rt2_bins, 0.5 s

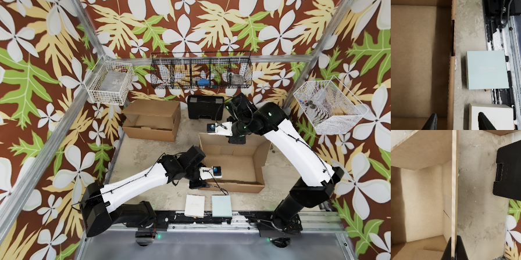R 282 -62 321, 38 27 -89, 92 -3 38, 3. L 137 22 162, -1 -58 -81, -100 1 1, 45. Camera -103 47 878, 59 4 -80, 2 -100 -4

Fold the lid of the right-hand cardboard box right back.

0 129 128 129 128 128 128 252 128 127 126 128 128 128 133
